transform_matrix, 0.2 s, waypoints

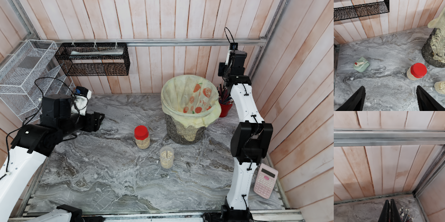R 626 -374 332, 92 -18 -33, -17 -98 7, 4. L 326 218 333, 78 -21 -59, -26 -97 -1, 75. Camera -121 -57 885, 64 -1 -77, -3 -100 -1
right matrix: 0.341 -0.170 0.925 0.626 0.006 -0.983 -0.183 -0.374 0.940 0.068 -0.334 0.332; gripper: 0.004
left matrix: 0.569 -0.262 0.779 0.326 -0.159 -0.965 -0.208 0.218 0.807 -0.005 -0.591 0.333; gripper: 0.075

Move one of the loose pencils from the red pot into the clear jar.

right matrix: 0.232 -0.198 0.952 0.579 -0.022 -0.980 -0.198 -0.385 0.972 0.025 -0.232 0.385; gripper: 0.000
left matrix: 0.570 -0.261 0.779 0.326 -0.159 -0.965 -0.208 0.218 0.806 -0.005 -0.591 0.333
